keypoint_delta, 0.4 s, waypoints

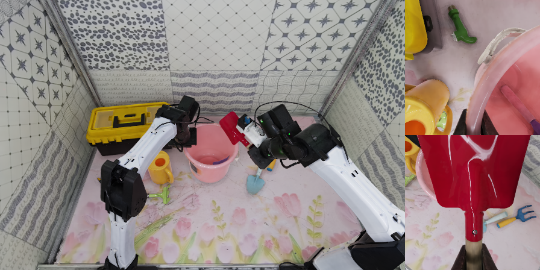R 160 588 411, -26 83 50, 74 -17 66, 18. L -66 719 537, 5 95 32, 100 -5 0, 16. Camera 889, 0 78 63, 100 0 0

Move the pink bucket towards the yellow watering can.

R500500500513497512487503488 L504503500487499502518498502
